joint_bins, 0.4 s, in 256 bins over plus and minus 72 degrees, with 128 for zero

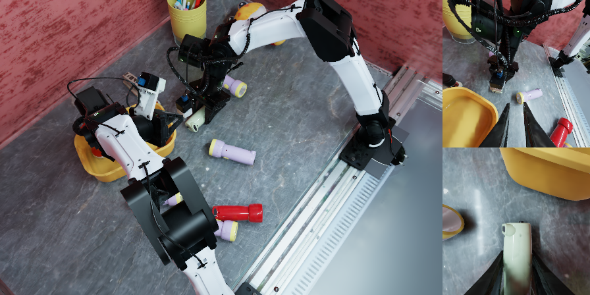R joints 23 126 93 -46 -23 -62, 394 -69 17, 1 42 -91, 100 -5 -1, 36. L joints -15 114 92 -51 61 49, 364 51 166, -10 -87 -48, -94 -7 34, 18. Camera -27 365 862, 32 -40 -86, -77 -63 0

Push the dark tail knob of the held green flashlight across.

127 119 123 138 123 135 0 128 127 127 129 128 127 48
